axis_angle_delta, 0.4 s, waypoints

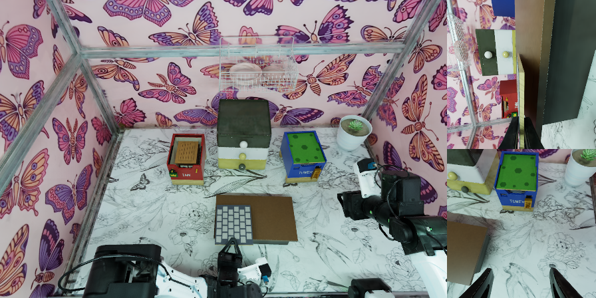R 237 -282 254, 70 10 -70, 13 -99 0, 60. L 161 49 110, 96 -16 -22, -22 1 -98, 5. Camera -123 71 906, 64 0 -77, -1 -100 -1

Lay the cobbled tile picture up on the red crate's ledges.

right position: 0.0 0.0 0.0; rotation: 0.00 1.00 0.00 0.1; gripper: 6.0
left position: 0.1 0.3 3.1; rotation: 0.61 0.20 -0.76 3.4; gripper: 0.0
